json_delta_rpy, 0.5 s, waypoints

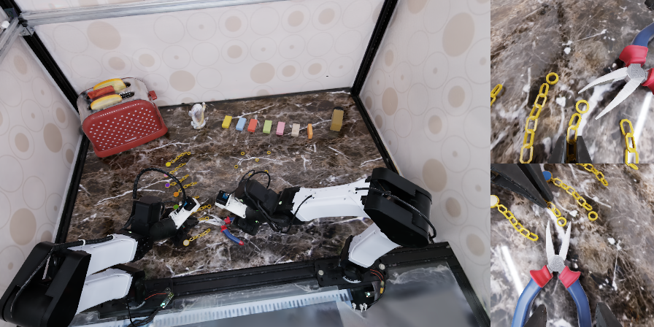R 178 8 54, 28 54 -79, 90 -43 3, 41. L 200 144 13, 40 -65 -64, -86 -52 0, 9. Camera -178 -2 859, 57 -4 -82, -11 -99 -2

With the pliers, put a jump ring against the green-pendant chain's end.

{"right": {"position": {"x": 10.2, "y": -11.1, "z": -18.7}, "rotation": {"roll": -3.0, "pitch": 1.7, "yaw": 6.1}, "grip": 0.46}, "left": {"position": {"x": -0.2, "y": -0.1, "z": 0.0}, "grip": 0.09}}
